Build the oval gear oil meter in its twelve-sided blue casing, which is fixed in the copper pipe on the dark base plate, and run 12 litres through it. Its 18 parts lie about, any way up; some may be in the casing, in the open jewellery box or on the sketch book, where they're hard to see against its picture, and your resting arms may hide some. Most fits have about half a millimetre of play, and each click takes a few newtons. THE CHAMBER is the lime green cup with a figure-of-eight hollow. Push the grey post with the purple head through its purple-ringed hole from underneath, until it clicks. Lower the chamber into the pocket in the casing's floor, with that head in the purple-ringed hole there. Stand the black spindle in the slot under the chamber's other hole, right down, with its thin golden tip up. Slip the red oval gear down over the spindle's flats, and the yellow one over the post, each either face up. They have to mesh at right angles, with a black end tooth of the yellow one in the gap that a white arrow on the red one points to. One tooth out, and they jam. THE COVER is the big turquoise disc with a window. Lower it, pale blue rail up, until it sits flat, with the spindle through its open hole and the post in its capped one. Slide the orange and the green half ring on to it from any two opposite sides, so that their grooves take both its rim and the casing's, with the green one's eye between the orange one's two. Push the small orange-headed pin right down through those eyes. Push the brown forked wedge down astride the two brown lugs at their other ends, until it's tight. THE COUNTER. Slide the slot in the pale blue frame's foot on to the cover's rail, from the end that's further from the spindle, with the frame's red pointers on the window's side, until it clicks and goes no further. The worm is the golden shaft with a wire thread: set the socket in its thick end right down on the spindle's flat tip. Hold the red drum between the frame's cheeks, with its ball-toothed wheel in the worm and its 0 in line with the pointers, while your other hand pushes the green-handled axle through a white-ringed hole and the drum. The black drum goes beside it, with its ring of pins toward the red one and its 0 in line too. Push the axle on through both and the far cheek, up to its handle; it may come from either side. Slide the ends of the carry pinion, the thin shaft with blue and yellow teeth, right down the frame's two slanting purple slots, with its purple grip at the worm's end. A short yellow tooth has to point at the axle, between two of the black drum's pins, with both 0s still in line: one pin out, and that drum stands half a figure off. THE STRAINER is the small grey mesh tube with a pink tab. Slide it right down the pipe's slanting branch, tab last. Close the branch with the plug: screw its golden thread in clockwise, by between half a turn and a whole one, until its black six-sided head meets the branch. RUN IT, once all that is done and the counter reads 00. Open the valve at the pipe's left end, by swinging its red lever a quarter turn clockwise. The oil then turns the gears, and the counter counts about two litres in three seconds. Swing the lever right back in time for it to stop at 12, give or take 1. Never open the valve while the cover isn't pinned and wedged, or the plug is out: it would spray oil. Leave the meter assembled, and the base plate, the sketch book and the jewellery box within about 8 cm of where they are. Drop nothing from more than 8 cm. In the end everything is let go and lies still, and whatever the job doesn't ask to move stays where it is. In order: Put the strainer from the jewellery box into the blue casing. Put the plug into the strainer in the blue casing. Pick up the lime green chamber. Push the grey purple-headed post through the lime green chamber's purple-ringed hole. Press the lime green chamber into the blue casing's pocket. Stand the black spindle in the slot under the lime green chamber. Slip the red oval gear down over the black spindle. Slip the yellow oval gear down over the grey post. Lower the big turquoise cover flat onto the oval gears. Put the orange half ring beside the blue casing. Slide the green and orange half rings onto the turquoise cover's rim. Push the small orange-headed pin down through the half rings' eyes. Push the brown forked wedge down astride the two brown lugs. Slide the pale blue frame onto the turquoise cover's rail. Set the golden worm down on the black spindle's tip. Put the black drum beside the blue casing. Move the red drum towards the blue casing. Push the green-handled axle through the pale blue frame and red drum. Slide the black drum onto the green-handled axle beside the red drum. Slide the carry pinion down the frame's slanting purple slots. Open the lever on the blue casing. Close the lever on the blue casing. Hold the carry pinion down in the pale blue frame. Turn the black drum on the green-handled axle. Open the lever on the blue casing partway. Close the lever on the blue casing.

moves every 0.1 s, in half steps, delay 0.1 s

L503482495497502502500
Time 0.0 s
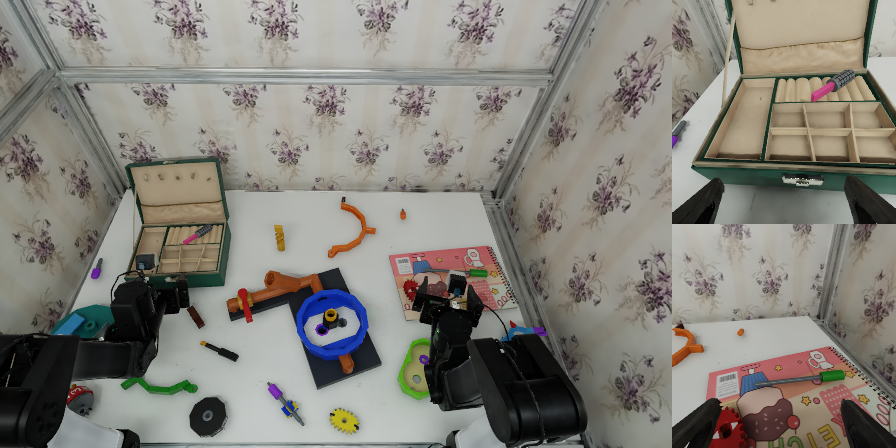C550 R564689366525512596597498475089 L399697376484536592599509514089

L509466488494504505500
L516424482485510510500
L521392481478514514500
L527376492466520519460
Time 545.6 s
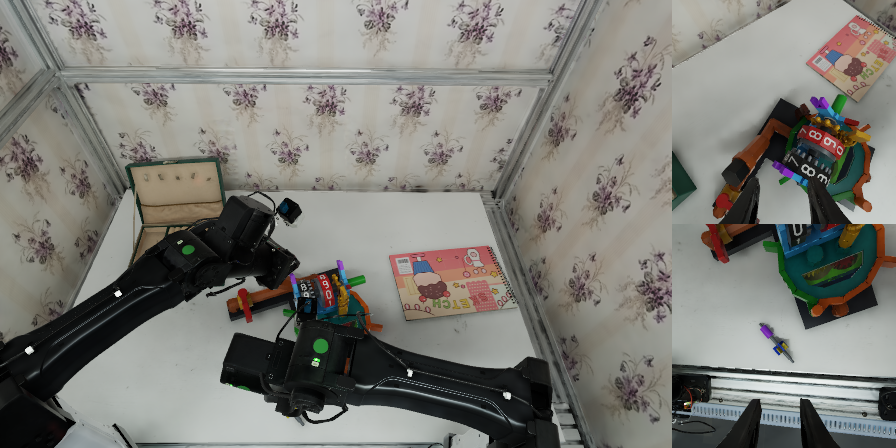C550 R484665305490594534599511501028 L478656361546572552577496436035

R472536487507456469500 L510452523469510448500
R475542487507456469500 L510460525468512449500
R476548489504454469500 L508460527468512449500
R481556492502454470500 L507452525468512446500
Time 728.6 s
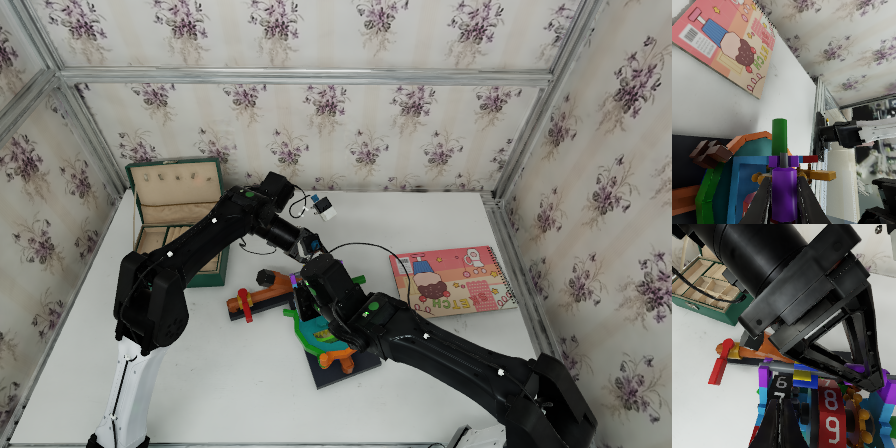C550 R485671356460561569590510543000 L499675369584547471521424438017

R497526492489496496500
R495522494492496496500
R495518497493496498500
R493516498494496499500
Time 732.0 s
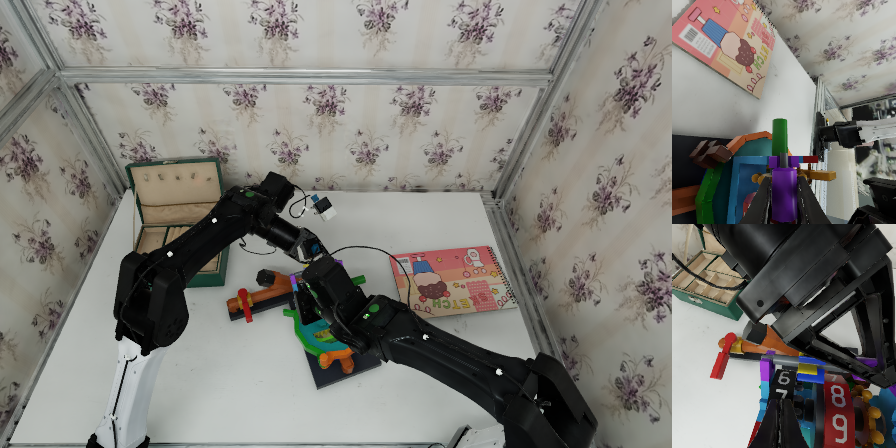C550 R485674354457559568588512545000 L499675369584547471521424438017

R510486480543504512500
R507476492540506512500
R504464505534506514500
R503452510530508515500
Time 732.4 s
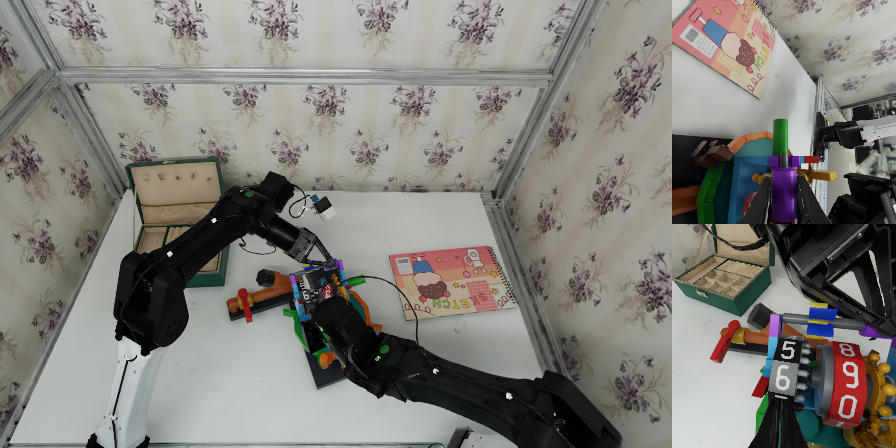C550 R487680347454549574587507549000 L499675369584547472521424438017

R501454512525508513500
R503460508523508513500
R503460508521506511500
R503460510519506511500
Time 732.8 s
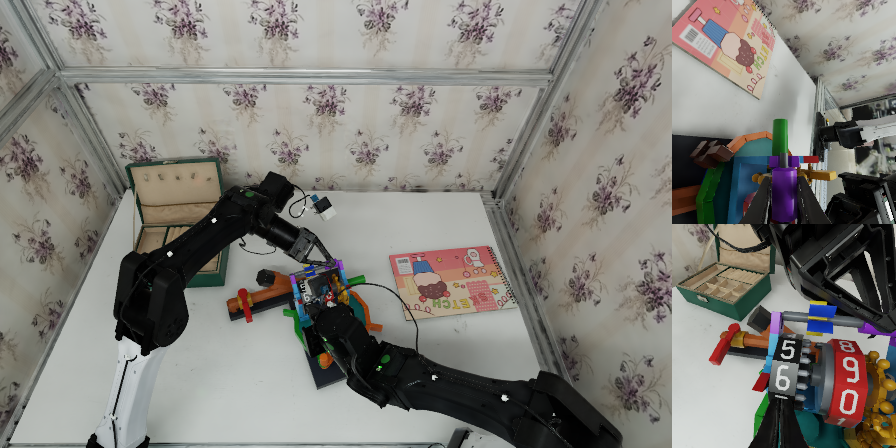C550 R487681347454544577587506549000 L499675369584547471521424438017

R501460512516506510500
R503458513515506509500
R501460512515506509500
R501460512515506509500
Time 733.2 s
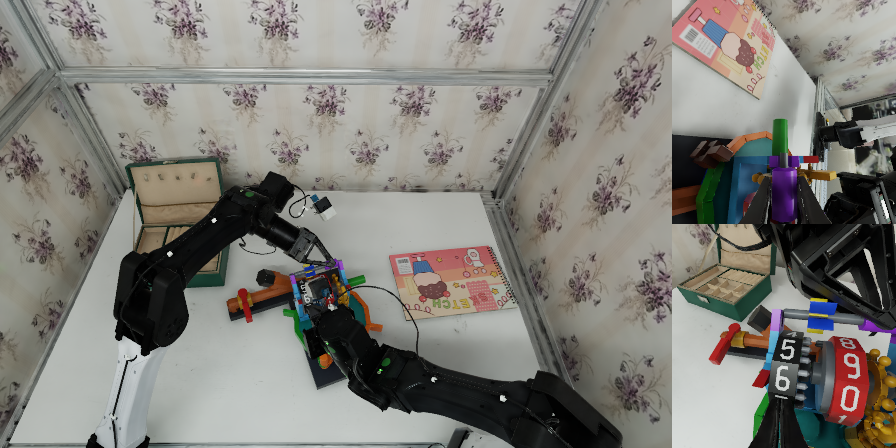C550 R487681346453543577587506549000 L499675369584547471521424438017

R501460512515506509500
R501460512513506507500
R501460512513506507500
R503464510512506509500
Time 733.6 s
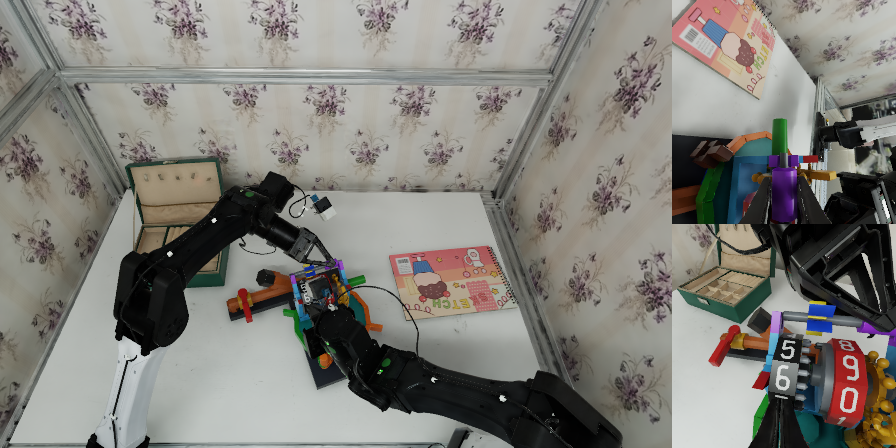C550 R487681347453542578587506549000 L499675369584547471521424438017

R501468507509504508500
R501474504508502507500
R498482501
R497490500
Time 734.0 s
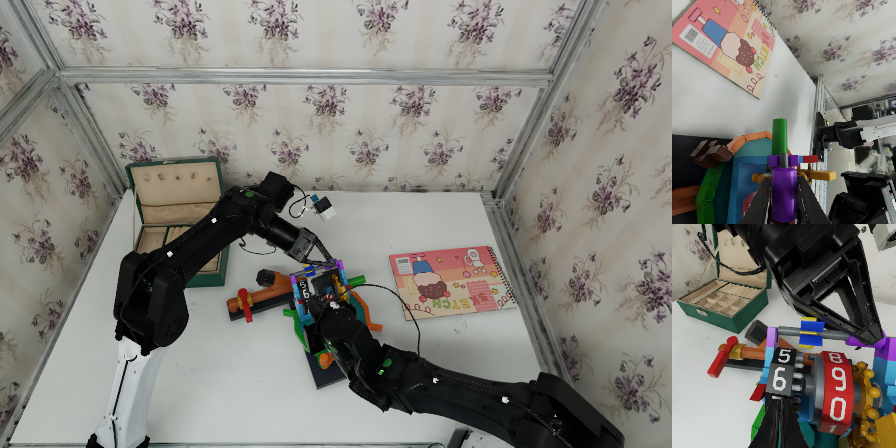C550 R487677348454537581588506547000 L499675369584547471521424438017

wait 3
R497502500497500500500
R495502504494498499500
R497504505
R495506507
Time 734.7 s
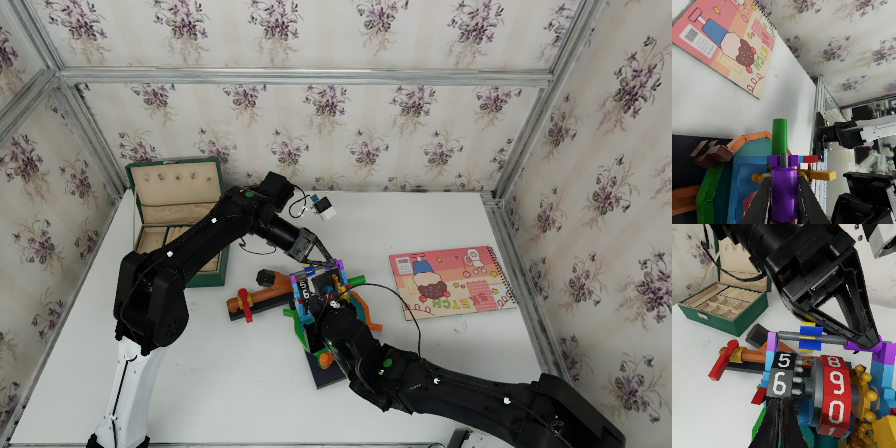C550 R487676348454536581588506547000 L499675369584546471521424438017

R497512505
R495514504
R495514504
R495512507
R495508509
R494506512
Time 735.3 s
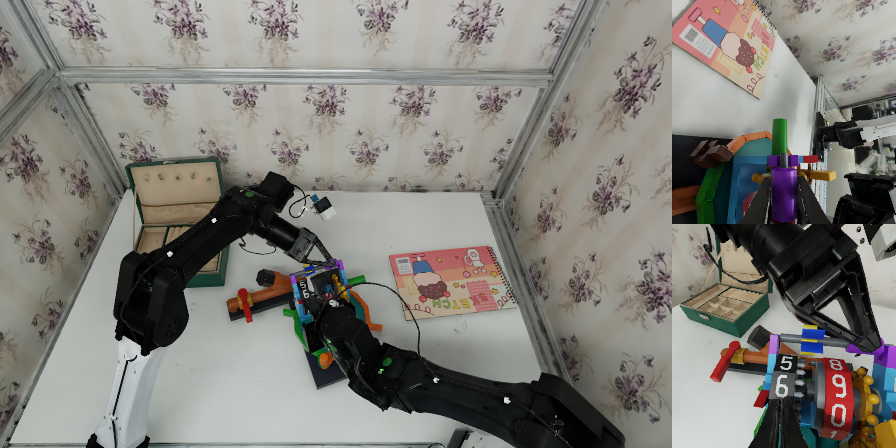C550 R487675348454536581588506547000 L499675369584546471521424438017

R494504515
R494506515
R494510515495500497500
R495512514495498497500
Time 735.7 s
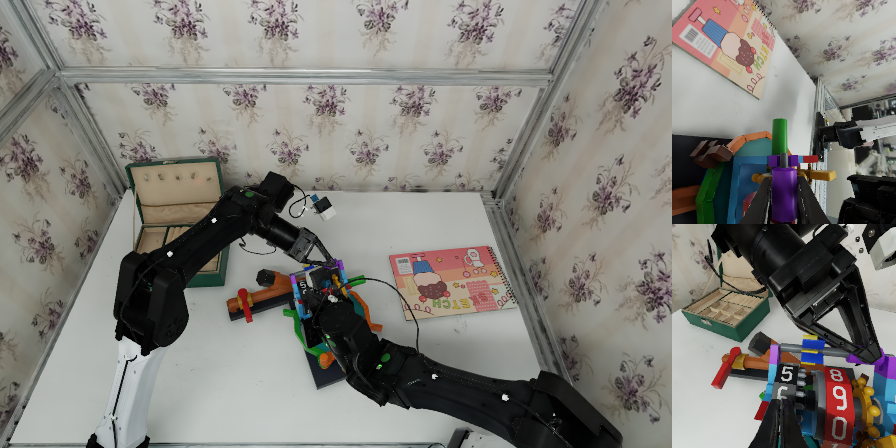C550 R486674350453535581588507547000 L499675369584546471521424438017

R495514514493498495500
R497510515495498497500
R494510515495498497500
R494512515496498495500
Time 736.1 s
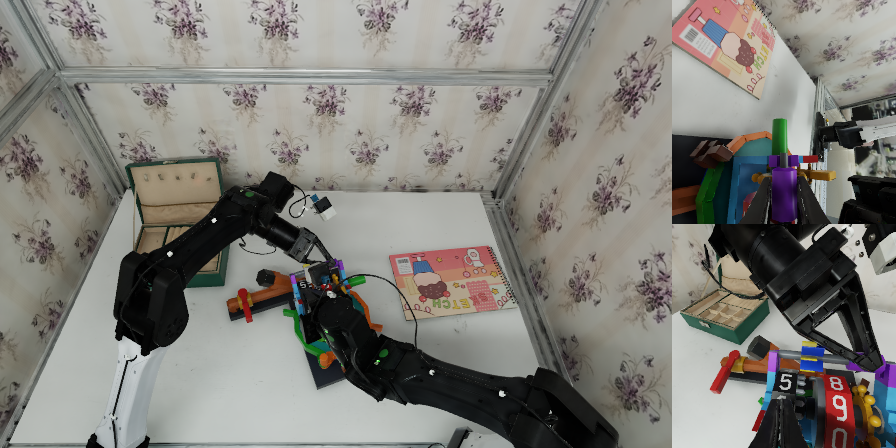C550 R485673352453535581588507547000 L499675369584546471521424438017

R492514516496498495500
R494512518495498497500
R494510518
R494508518
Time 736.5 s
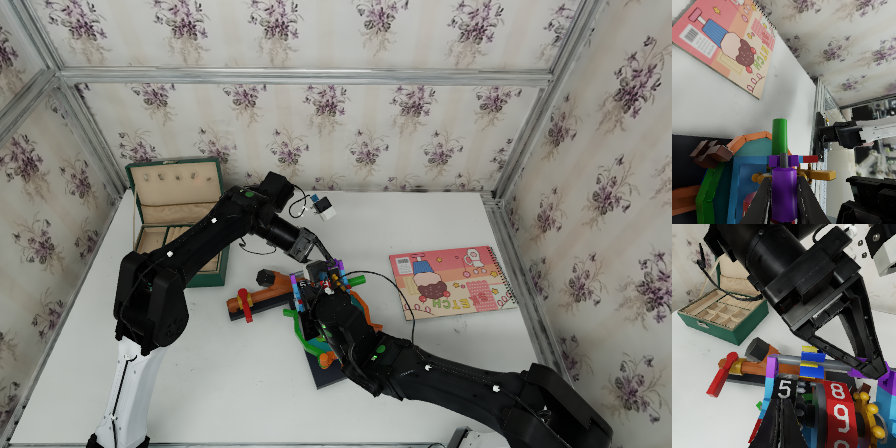C550 R485673353454535581588507547000 L499675369584546471521424438017

R494512518
R494514518496498495500
R494508515
R494502512
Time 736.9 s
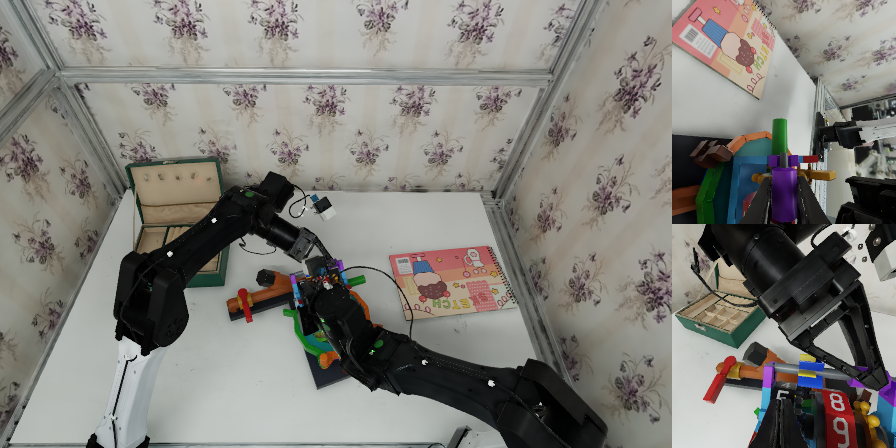C550 R484673355454536581588507547000 L499675369584546471521424438017

R496498511
R499500508495498497500
R498500504495498497500
R499500498495498497500
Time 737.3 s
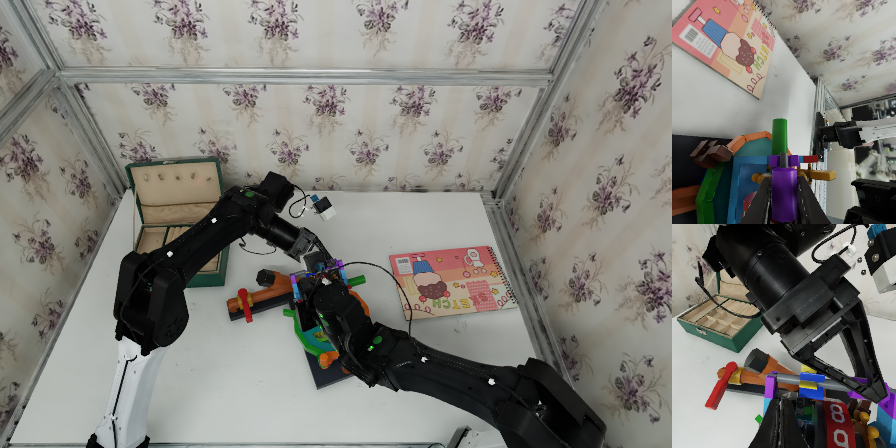C550 R483671356454535582588507547000 L499675369584546471521424438017

R502500493495498497500
R504500489495498497500
R507498487
R505500486
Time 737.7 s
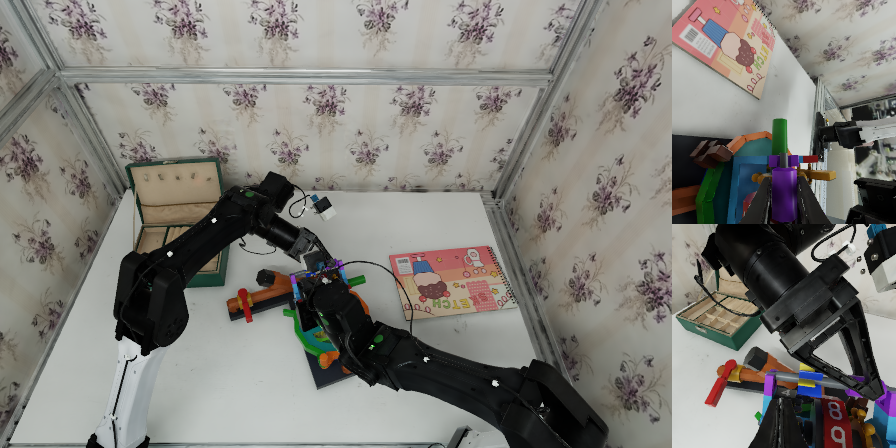C550 R484670356454536581588506547000 L499675369584546471521424438017

R505506483
R506512482
R510516480
R513522477495502497500
